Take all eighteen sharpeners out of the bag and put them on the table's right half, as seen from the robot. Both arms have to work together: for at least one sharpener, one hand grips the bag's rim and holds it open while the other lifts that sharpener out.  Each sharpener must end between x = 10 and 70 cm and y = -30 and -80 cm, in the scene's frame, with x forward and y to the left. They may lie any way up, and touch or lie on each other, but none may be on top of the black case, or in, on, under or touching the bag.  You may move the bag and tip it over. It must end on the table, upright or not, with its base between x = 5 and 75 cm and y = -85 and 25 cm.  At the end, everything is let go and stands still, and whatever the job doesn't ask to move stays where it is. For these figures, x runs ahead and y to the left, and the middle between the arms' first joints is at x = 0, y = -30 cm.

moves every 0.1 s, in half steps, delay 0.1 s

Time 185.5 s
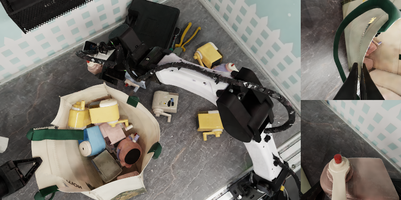C570 R458679349429563531524479595086 L429662268552562559567427517003

R498552534489524498500
R504554524489522498500
R506544520492518497500
R504534519496516500500
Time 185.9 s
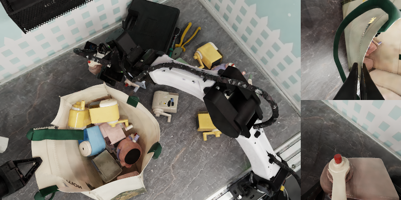C570 R457688351433567533530484594086 L429662268552562559567427517003

R504530519497514501500
R503526518497514501500
R503518518499512502500
R504516517501510503500
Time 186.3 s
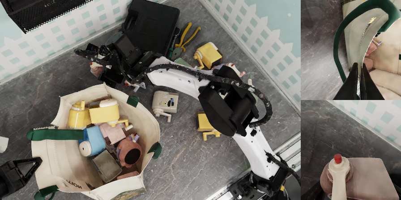C570 R458693352435569533533486593086 L429662268552562559567427517003

R504514517501510503500
R504516517502508504500
R505522515502508501500
R507524511500508500500
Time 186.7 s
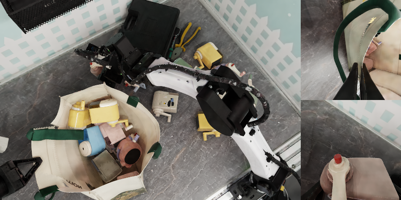C570 R457694353435568534534486593086 L429662268552562559567427517003

R510522511500508500500
R510520511500508500500
R509518508500508500514
R512520507498508499509
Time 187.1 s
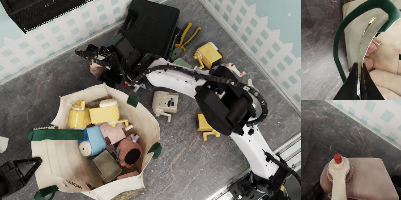C570 R457695353434567535535486593087 L429662268552562559567427517003

R512522507498508499507
R516526505498506496500
R517528503496506495500
R518530502494506494500
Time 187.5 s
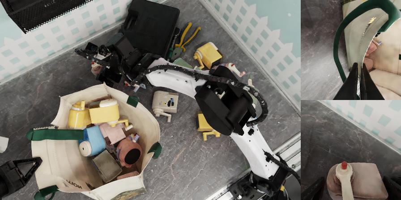C570 R456693354433565536535485592094 L429662268552562559567427517003

R519532500495506492500
R515528498497504493500
R511522498496504495500
R506512499
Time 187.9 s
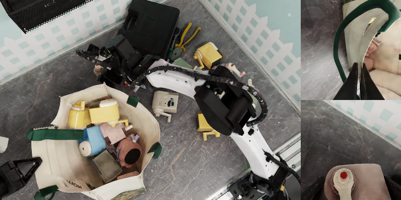C570 R457696354435567536537486592094 L429662268552562559567427517003

R502506501
R500504500
R501504498
hold
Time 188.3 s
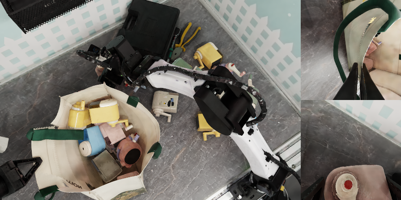C570 R458697354436567536538486592094 L429662268552562559567427517003

hold
hold
R516458486501498498500
R530416474
R545376462503494492500
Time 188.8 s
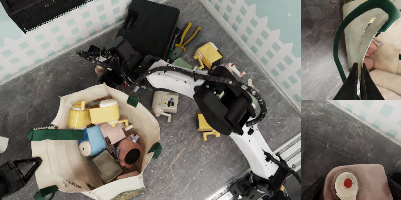C570 R459698353437569536538487592094 L429662268552562559567427517003

R546328461508488491500
R529346473511490498500
R531350470513488494500
R536360466512486489500
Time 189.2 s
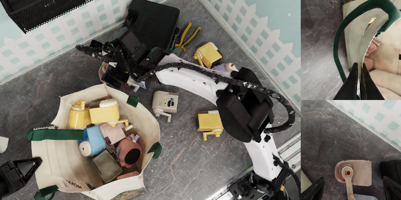C570 R464682348439571534535485593094 L429662268552562559567427517003

R543348454513484482494
R532364464514486490494
R533352455515486491489
R531356439516484486492
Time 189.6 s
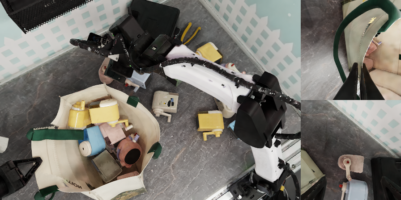C570 R469665344442574534528480594085 L429662268552562559567427517003

R534348424516482482500
R529374435513486487500
R531380420517486485500
R534390408517488480500
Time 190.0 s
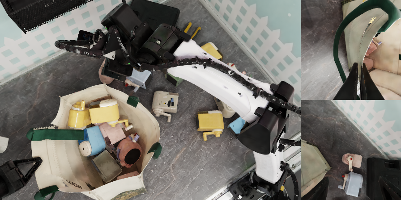C570 R470649336445577534520473594081 L429662268552562559567427517003

R525410397521488478500
R517424390523488482500
R519448396522492481500
R523458437517498487500
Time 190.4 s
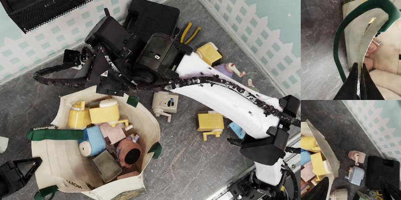C570 R469641318451580536509464593081 L429662268552562559567427517003

R520474449521500489500
R516484449521500492500
R509494437524500492500
R502480449519500500500
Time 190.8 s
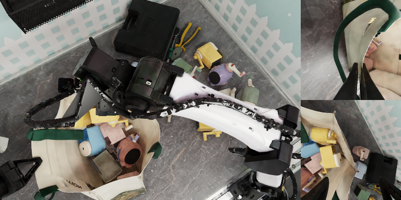C570 R470646309459582540502457590081 L429662268552562559567427517003

R496490457521500504500
R498502470522502502500
R498518470524502499500
R494498480520502506500
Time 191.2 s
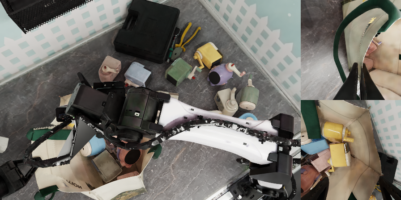C570 R469653302463582544497451587081 L429662268552562559567427517003

R490506486518502505500
R493518500518502505500
R492534505521502501500
R493528503516502501500
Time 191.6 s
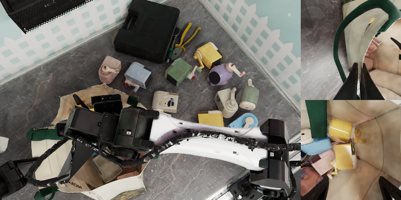C570 R468661299466580550494445584081 L429662268552562559567427517003

R489516502515500502500
R486516508513500501500
R492526509513500499500
R495528508512498496500
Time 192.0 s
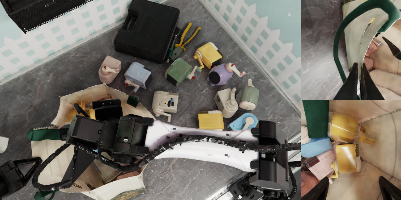C570 R467667299468578554494441581081 L429662268552562559567427517003

R496522507509498496500
R492512505508498498500
R493508503508498498500
R496510502508498498500
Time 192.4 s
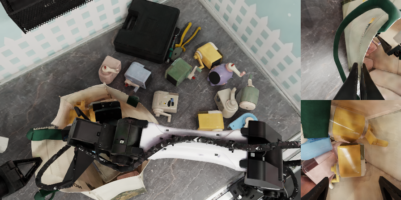C570 R466671300469577555493440580081 L429662268552562559567427517003

R499512502509496496500
R499512502508496495500
R499506502507496497500
R497500501506498499500
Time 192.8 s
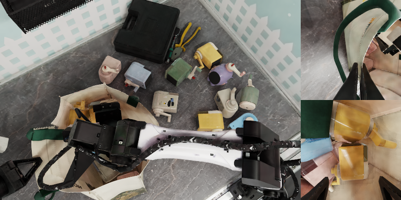C570 R466675301470577556492439579081 L429662268552562559567427517003

R500494500506498499500
R500492500506498499500
R500494500506498499500
R500494500506498499500
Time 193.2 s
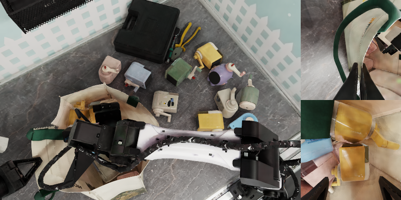C570 R466675301470577557492439579081 L429662268552562559567427517003

R500494500
R501496498
hold
hold
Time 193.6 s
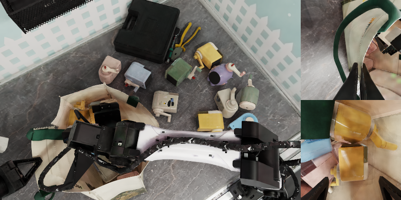C570 R466674301470576558491437577081 L429662268552562559567427517003

hold
R500496500
R500496500
R500496500
R500496500
R500496500
R490516515495496497500
R479538529488492493500
R473552540490492494500
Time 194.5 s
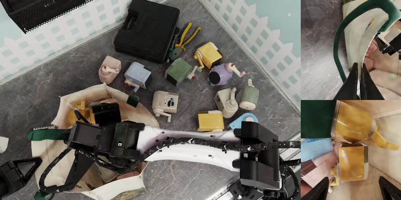C570 R465675301470577557488438577081 L429662268552562559567427517003

R468562544490494496500
R474548533494496498500
R472532522495496504500
R474514515497496505500
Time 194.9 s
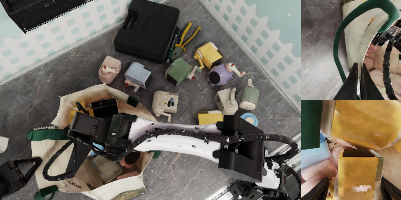C570 R464684306473579555485440579081 L429662268552562559567427517003

R477506514496498507500
R483504513497498505500
R484504511
R487504509496500502494
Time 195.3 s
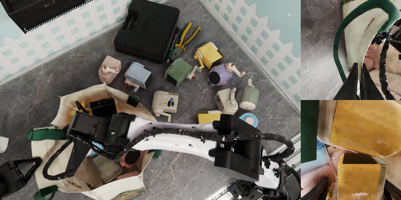C570 R462685307471579555484440578081 L429662268552562559567427517003

R489504507496500502494
R489504507496500502488
R490504508496500502488
R493506507494500501488
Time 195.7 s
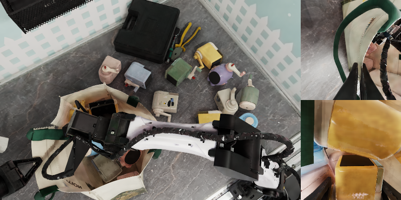C570 R461685307471579555485440578070 L429662268552562559567427517003

R495508504496500500488
R495506504497500501494
R499506502497500501494
R500492496500500500494
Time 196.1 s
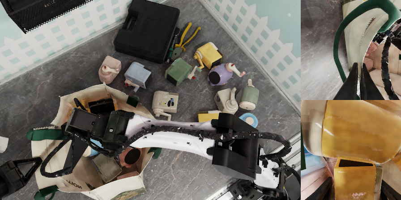C570 R461685308471579554485441579069 L429662268552562559567427517003

R501480491500500500504
R500454481
R502428471
R502406463
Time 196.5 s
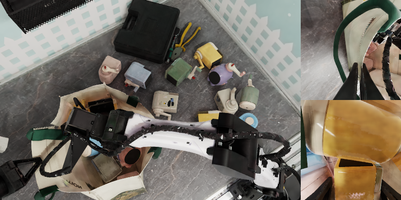C570 R461684308471580553484442580069 L429662268552562559567427517003

R505396458
R510418461
R513440473
R515456484
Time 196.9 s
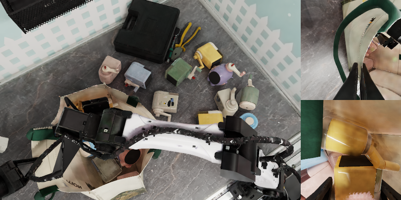C570 R460675303471581551483443580069 L429662268552562559567427517003

R513456491505504503500
R509454494506504506500
R507452493505504508500
R504456493505502508500
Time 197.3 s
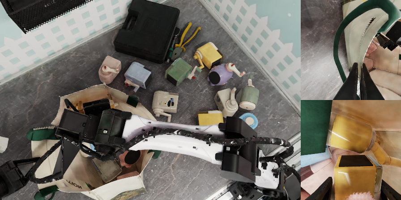C570 R461675303473582551483444581069 L429662268552562559567427517003

R503456495505502508500
R500462500505502508500
R501476503504502505500
R501494503
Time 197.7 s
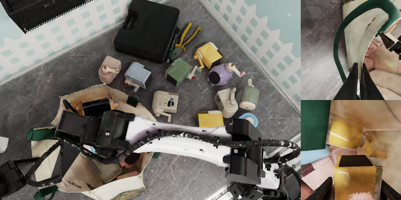C570 R461670302471580553486442580069 L429662268552562559567427517003

R502508501
R500510500
R500510500
R500510500
R500510500
R500510500
R500510500
R500510500
R500510500
R519474474
R539436449
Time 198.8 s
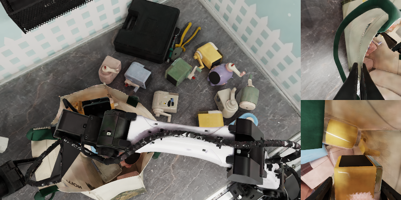C570 R461669302471579554486441580069 L429662268552562559567427517003

R562398440493502500500
R576358444490504505500
R560376469490506508500
R573388497482510505500
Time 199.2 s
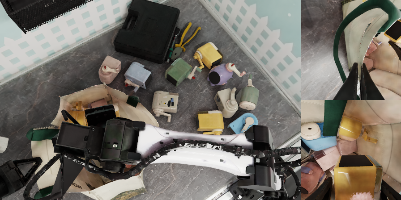C570 R467657293471581552485443581069 L429662268552562559567427517003

R590410512473512497500
R598436529468514494500
R600448540467514496500
R599462539467510496500
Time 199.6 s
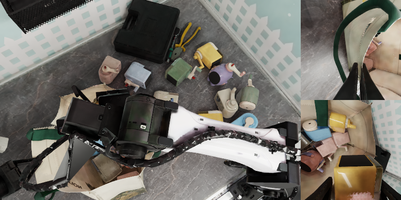C570 R479641299473585545493451587069 L429662268552562559567427517003

R571472519473504497500
R564480519474500500500
R565490524473500502500
R571494533472500503500
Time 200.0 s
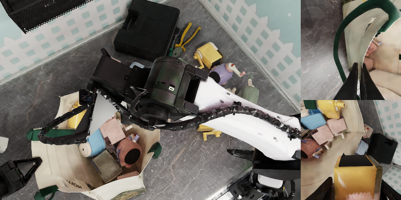C570 R489638305476590537499462592070 L429662268552562559567427517003

R563496528476500504500
R558508525477498502500
R553518524475496503500
R557528529472496503500
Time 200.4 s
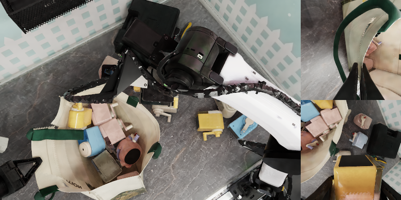C570 R500639313478593529504471595070 L429662268552562559567427517003

R545520526476498504500
R544520528480498506500
R541522526479496508500
R548532528476496508500
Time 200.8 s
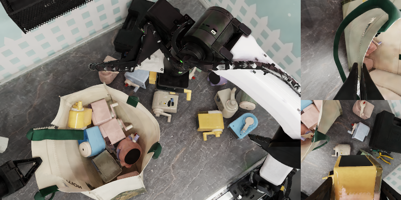C570 R508642321480595523508479597070 L429662268552562559567427517003

R539524525480496509500
R536526525480496509500
R533526526479494511500
R538538529476496511500
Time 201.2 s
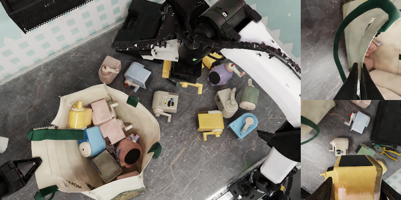C570 R517647328479597515511488599070 L429662268552562559567427517003

R532538525479496508500
R532550525475496506500
R528556527472494506500
R534568533470496507500
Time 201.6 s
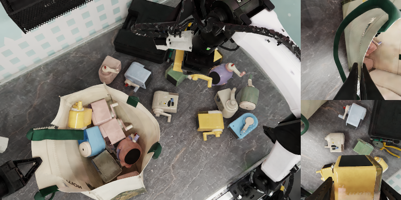C570 R524651334478597510515493599070 L429662268552562559567427517003

R528558523472498506500
R528560520472498506500
R525562516470496507500
R529574521467498507500
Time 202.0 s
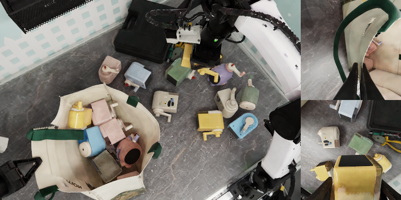C570 R532659342479598502517502598070 L429662268552562559567427517003

R523562517470498507500
R519562512470500507500
R510562504469498509500
R510576499464500508500
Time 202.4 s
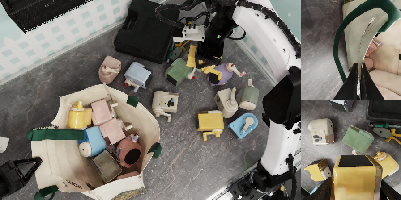C570 R537669348480598493520511597070 L429662268552562559567427517003

R505564492467500507500
R504568486474500507500
R496564481482498510500
R491560477485498512500
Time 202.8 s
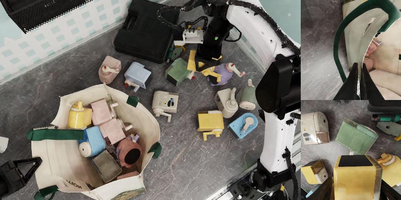C570 R539680350481597484521520596070 L429662268552562559567427517003

R491562480488498511500
R488554485490498512500
R490548486490498512500
R490544482488498511500
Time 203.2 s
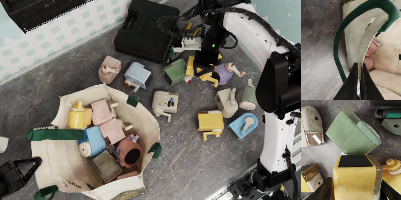C570 R539688350480597484521520596070 L429662268552562559567427517003

R493546477487500509500
R493540474486498508500
R494538475485498505500
R493540474485498505500
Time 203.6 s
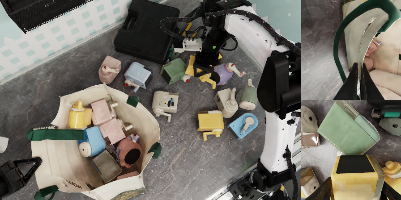C570 R539691350478596485521520596070 L429662268552562559567427517003

R494544472485498505500
R495548471483498504500
R495544471483498504500
R495540471483498504500
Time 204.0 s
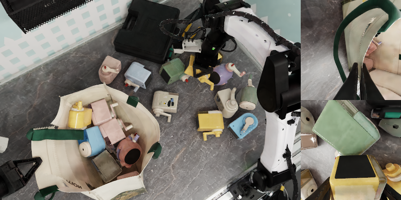C570 R539693351477596486521519596070 L429662268552562559567427517003

R495540471483498504500
R495538471482498503526
R496536469482498503526
R496532469482498503516
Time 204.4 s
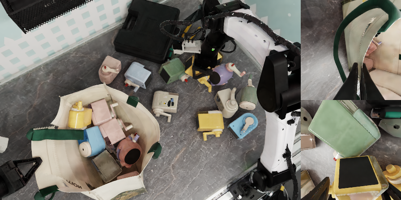C570 R539694351477596486521519596093 L429662268552562559567427517003

R496528469482498503500
R496528469482498503500
R495524471483498504500
R497514475488498504500
